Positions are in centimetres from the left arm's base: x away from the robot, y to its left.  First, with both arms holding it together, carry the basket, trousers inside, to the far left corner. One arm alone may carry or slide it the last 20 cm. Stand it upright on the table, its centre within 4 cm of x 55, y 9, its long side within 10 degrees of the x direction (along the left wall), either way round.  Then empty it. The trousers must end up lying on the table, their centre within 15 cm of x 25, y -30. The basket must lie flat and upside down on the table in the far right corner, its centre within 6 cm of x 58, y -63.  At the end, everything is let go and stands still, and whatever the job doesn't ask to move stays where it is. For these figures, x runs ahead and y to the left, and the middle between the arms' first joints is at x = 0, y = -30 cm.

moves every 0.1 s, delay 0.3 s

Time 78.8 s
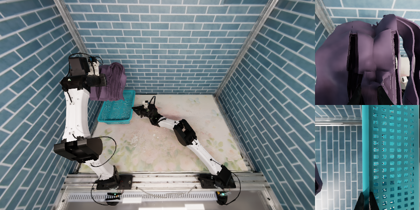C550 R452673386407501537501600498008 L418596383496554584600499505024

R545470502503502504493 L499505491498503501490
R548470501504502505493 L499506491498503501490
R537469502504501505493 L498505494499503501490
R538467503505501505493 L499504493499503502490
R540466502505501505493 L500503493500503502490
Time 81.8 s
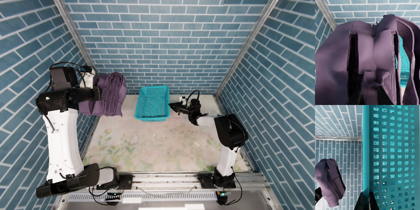C550 R525654381411508546510599502008 L426594353502560580600500497024

R527425486540503492493 L511514493496504501490
R522430486537502494493 L509513496497504501490
R525428486539503492493 L512513496497504501490
R526430485541504490493 L513515496496504501490
R530433483542504487493 L518518497495504501490
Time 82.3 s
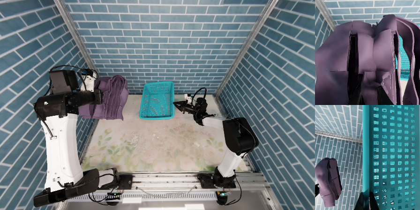C550 R534647379414508550519597518008 L429595348504561579600500495024

R532432484544505486493 L522520498494503500490
R530436485545505484493 L525521501493502500490
R527443485544504482493 L527521504493501500490
R524450486542504480493 L527522506493500500490
R523454487542504478493 L526523506493499500490
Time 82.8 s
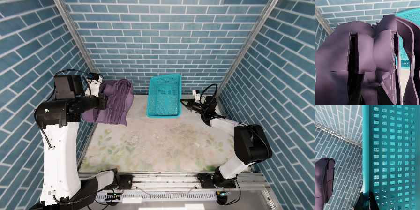C550 R545638378418507556534586538008 L438597342509563577599500488024

R523456487542504478493 L526523505493498500490
R523456487542504477493 L526521505494498501490
R524455489542504477493 L527521506494497501490
R523454489542505476493 L526521506494497501490
R523453490543505476493 L526522506494497501490
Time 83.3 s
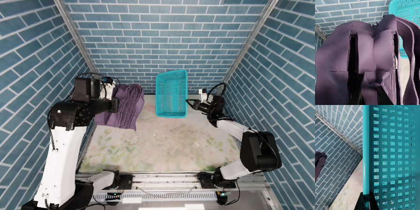C550 R553637376422511561551567554008 L451600340515567573598498482024

R523454490543505476493 L526523507494497502490
R524454491543505476493 L528525508493497503490
R525454491542506475493 L529526509493497503490
R525453491542506475493 L530527511492496504490
R524452491543506474493 L530527511493496504490
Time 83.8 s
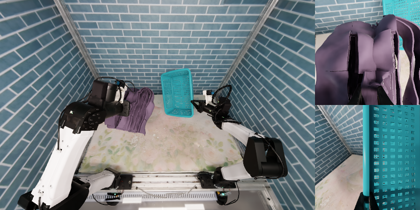C550 R563637375428514568567536565008 L466603336521569570597495477024

R524452491543506474493 L530526510493496504490
R523451492543506473493 L530523509494496504490
R523449492544506473493 L530522508495496504490
R524446492546506472493 L531521508496497504490
R524448492546505471493 L532523506496497504490
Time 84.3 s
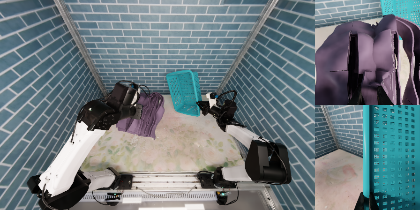C550 R573638373435515574576505565008 L479608335524574563596492474024

R524450493545504470493 L533524505497497504490
R523455495543503469493 L535528505497498504490
R521460495540501468493 L536532505497498503490
R513462495535500473493 L527529508498497504490
R513470497532499473493 L528535508498497504490
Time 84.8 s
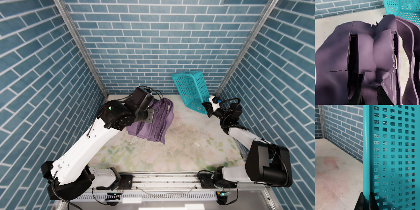C550 R583638373443512581576471558008 L493614331526578557595490470024

R514478498531499473493 L530539507497497505490
R513478498529499475493 L527537507498497505490
R515480499529499474493 L531539505497498505490
R515478499530499472493 L532541504497498505490
R512474499529498474493 L527537505498498505490
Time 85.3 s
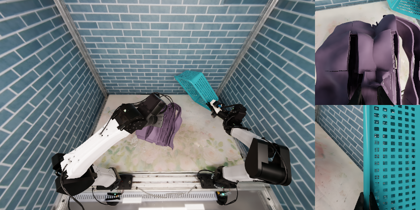C550 R590641374446512583568447551008 L503620329530579554594486468024

R515477500529499472493 L527543504498499506490
R517480500530498469493 L525547503498499506490
R521485501531499466493 L520553501498499506490
R523488502531499465493 L517558500497499506490
R523488503531499464493 L508560501498499506490
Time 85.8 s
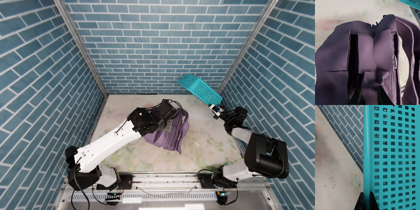C550 R597647374449514585553428544008 L514629326532581549593484466024

R522487503531499463493 L503558502498499506490
R520488503530498464493 L498555502499499506490
R519488504529498465493 L495549502500500505490
R515494504526497469493 L490543503501499505490
R512498505523497473493 L486539504501499505490
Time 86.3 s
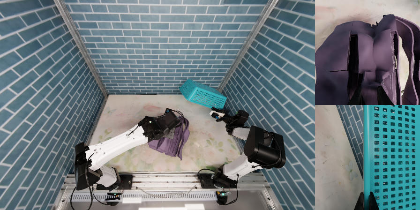C550 R607658376455517587529410533008 L517647324529585544593486466024

R507501505519496479493 L484534503502500505490
R504500505517496483493 L484531505502500505490
R502494505516496485493 L484528505502500505490
R502482504517497487493 L487522505502500505490
R502477505517497488493 L488521504502500505490
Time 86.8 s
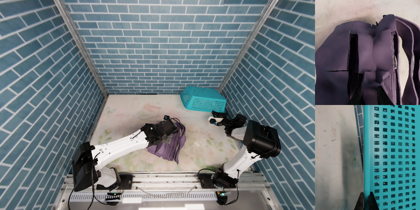C550 R612673377457521588513405529008 L514660323528586543593487465024

R503476505517497488493 L488520504502500506490
R503480505515497489493 L487521503501499506490
R503481505514497490493 L486521503501499507490
R503480506514498491493 L486520503501499507490
R503479506513498492493 L486518503501499507490
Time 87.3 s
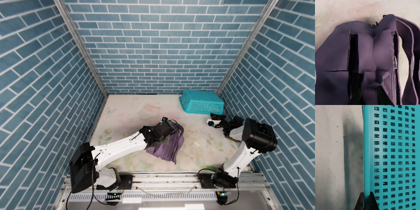C550 R612679377456523587509405529008 L512664323528586543593487465023

R503480506512498493493 L486518503501499507490
R503481505511498494493 L486518502501499507490
R503483506511498494493 L486519502500499507490
R503482506510498494493 L486518502500499507490
R503481505510498495493 L487517502500499507490
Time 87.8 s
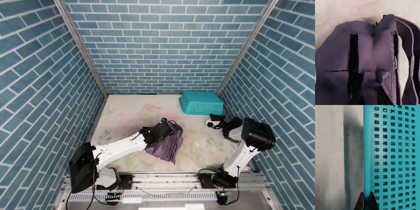C550 R612681377457522587506404527008 L511666323528586543593487465023

R502479504509498496493 L488516501501500507490
R502479504509498496493 L488516501500500507490
R502479504509498496493 L488516501500500507490
R502479504509498496493 L488515501500499506490
R502479504509498496493 L488515501500499507490
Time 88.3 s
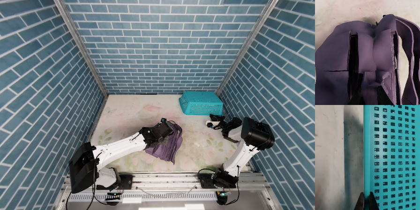C550 R612682377457522587504404527008 L511667324528586543593488465023

R502479504509498496493 L488515501500499507490
R502479504509498496493 L488515501500499507490
R502480505509499496493 L488515501500499507490
R502481504508499496493 L488515501500499507490
R501484503507499496493 L488514501500499506490
R501487503506500497493 L490511501501499505490
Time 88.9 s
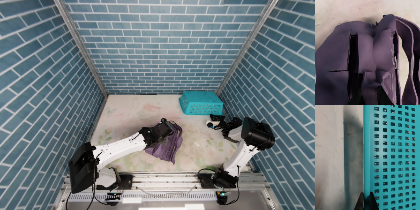C550 R612681377456521587504403525008 L511667324528586543593488465023

R501487503506500497493 L494507502501499504490
R501487503505500497493 L497503502501499503490
R501488503505500497493 L497503502501499503490
R501489502505500497493 L497503502501499503490
R501489502505500497493 L497503502501499503490
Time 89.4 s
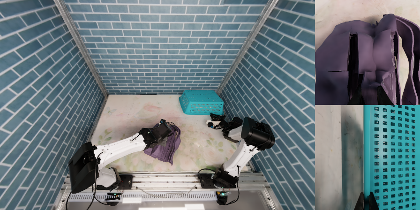C550 R612679378456519588503403523008 L509670323525587543593490465023

R501489502504500497493 L497503501
R501489502504500497493 L497504501
R501489502504500497493 L497504501
R501489502504500497493 L498503500
R501489502504500497493 L498504500
R501489502504500497493 L498504500
R501490502504500497493 L498504500
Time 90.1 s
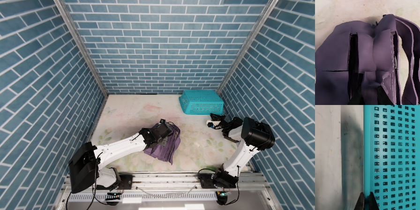C550 R612679378456519588503403522008 L508669324524586544593491465023

R501490502504500497493 L498504500
R501491502504500498493 L498504500
R501492502503500498493 L498504500
R500492501503500498493 L498504499
R500493501 L499504499
R500493501 L499504499
R500493501 L499504499
R500496501 L499505499
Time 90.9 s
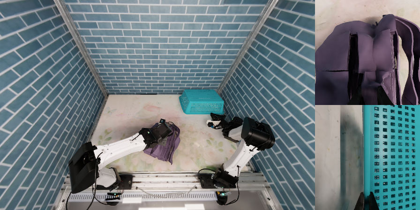C550 R612678378456518588502402521008 L508669324524586545594492466023

R500498501501500499493 L498506499
R500504501498500499493 L497510500
R500511500495500499493 L495513500
R500519500491500499493 L495515501
R499525499488500499493 L493515502
R499529499484501500508 L492515500
R499530498481501500500 L491515498497500503490
R500528497480502501514 L490514496496500504540
R499531494478503502500 L490512495496500504540
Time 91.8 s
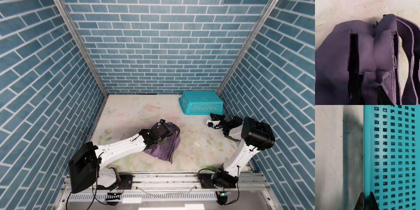C550 R613682379455524586500404527008 L508671325526585547593491465023

R497531491479503502509 L490511494496500504540
R495528489482502502500 L490510492495501505514
R496520485486502502500 L489509492495501505509
R496514480489502502500 L489508492494501505500
R497506472490502503500 L488501491495500505500
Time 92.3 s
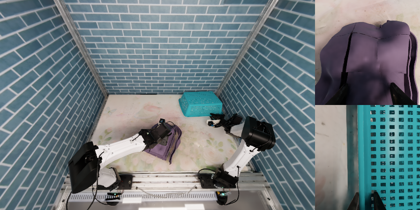C550 R614686379456536582499408540021 L509671327526584548593490465071

R495503464490502504500 L488493490495500505500
R494495456489504509500 L486478489495500506500
R489488453488504513500 L485464488496500506500
R483482452486505518500 L480454486497500507500
R479479453484506522500 L473453482497500509500
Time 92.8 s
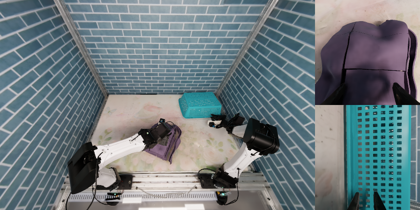C550 R615681374458537583499409541022 L508668326526584548593491465074

R480489459483505522500 L464463483496500511500
R482502465482504521500 L458475485496501512500
R484515471481504520500 L458486486495501512500
R486526476482503517500 L467498488494501511500
R488528480483502515500 L471501490495501509500
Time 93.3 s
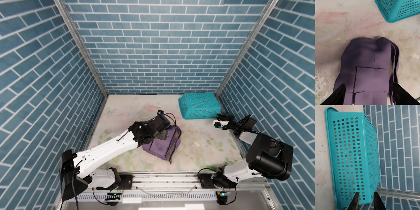C550 R613662363459532585508408539022 L505646327527580554594492466074

R490528484485502513500 L474502491495502508500
R491527485486502511500 L473501493495502507500
R491525486487502510500 L475501492495502507500
R491524486488502510500 L480503491495502506500
R491525486488502510500 L485505490494503505500
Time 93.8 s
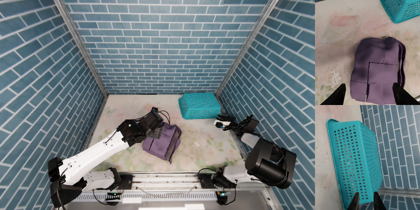C550 R611661359457533584516411543022 L495639327522580556594497467074

R492526487488502510500 L486505491494502505500
R493525488488501509500 L487505491494502504500
R493524488488501508500 L487505491494502504500
R493525488488501508500 L487504491494502503500
R493524489489501508500 L490505490494502503500
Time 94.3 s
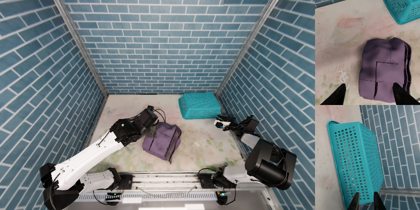C550 R611661359457534584518412544022 L490637327520579558594500467074

R493523489489501508500 L493507489493503503500
R493523489489501507500 L496509489493503503500
R493523489490501507500 L496509489493503503500
R493523489490501507500 L496509490493502503500
R493523489490501507500 L496509490493502502500
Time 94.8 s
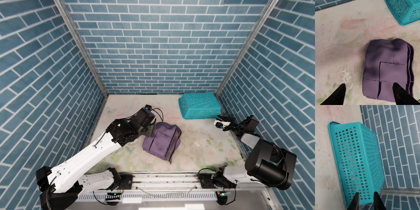C550 R611661359457534584518413545022 L487635328519578559594501467074

R493523489490501507500 L497509490493502502500
R493523489490501507500 L496509490493502502500
R494521490490501507500 L497509490493502502500
R496516493492501506500 L497509490493502502500
R498511496494501504500 L497509489493502502500
R499509498496501503500 L497509489493502502500
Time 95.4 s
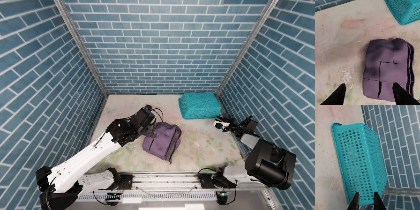C550 R610664357456536582521415548022 L487635328519578559594501467074

R499508498496501503500 L497509490493502502500
R500508498496501502500 L497509490493502502500
R500508498496501502500 L497510490493502503500
R500508498497501502500 L497510490493502502500
R500507499497501502500 L497509490493502502500
R500507499497501502500 L497510490493502503500
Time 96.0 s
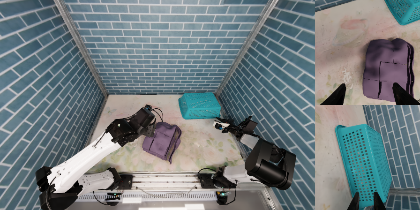C550 R609665356456537581523417550022 L487635328520578559594501467074

R500506499497501502500 L497510490493502502500
R500506499497501501500 L497510490493502502500
R500507499497501501500 L497510490493502502500
R500507499497501501500 L497510490493502503500
R500507499497501501500 L497510490493502503500
R500506499497501501500 L497509491493502502500
R500507499497501501500 L498508491494502502500
R500506499 L498507492494502502500
R500506499 L498507492494502502500
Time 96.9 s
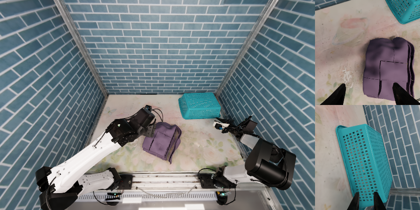C550 R609665356456537581523417551022 L487636327519579558594501467074

R500506499 L498507493495502502500
R500506499 L498506493495501502500
R500506499 L498506493495501502500
R501506499 L498506493495501502500
R500505500 L498506494495501501500
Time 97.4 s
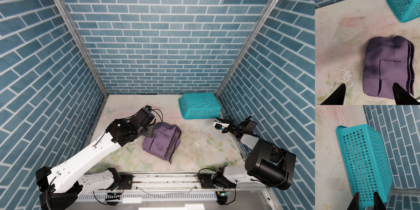C550 R609665356455538581523417551022 L487636327519580557594501466074

R500504500 L498506494495501501500
R500503500 L498506494495501501500
R501503500 L498506494495501501500
R500503500 L499506493495501502500
R500503500 L499505494496501502500
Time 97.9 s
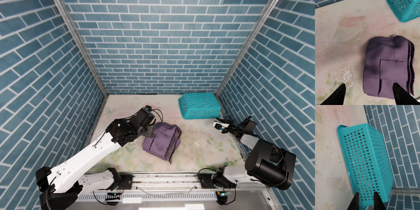C550 R609666356456538581523418552022 L487636327519580557594501466074

R500503500 L499504495496501501500
R500503500 L500504495497501501500
R500503501 L500504495497501501500
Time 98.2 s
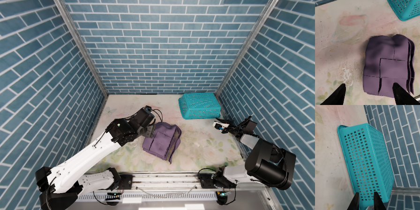C550 R609666356456539581524418552022 L487637326519581556594501466074

done
